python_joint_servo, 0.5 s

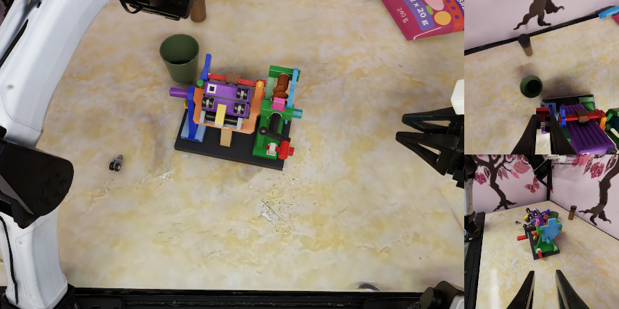R joints -22 67 52 -59 -72 -73, 249 -231 235, 44 85 -30, 89 -46 0, 29. L joints -24 121 136 -73 -2 -5, 464 108 258, 51 -16 -85, -31 -95 0, 16. Camera -2 12 712, 41 1 -91, 1 -100 -1
right.servo_j([-0.391, 1.173, 0.911, -1.035, -1.263, -1.272])
right.gripper.move(0.029)
left.servo_j([-0.414, 2.113, 2.371, -1.276, -0.042, -0.088])
left.gripper.move(0.016)

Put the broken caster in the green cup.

left.servo_j([-0.319, 2.230, 2.326, -1.133, 0.017, 0.006])
left.gripper.move(0.000)
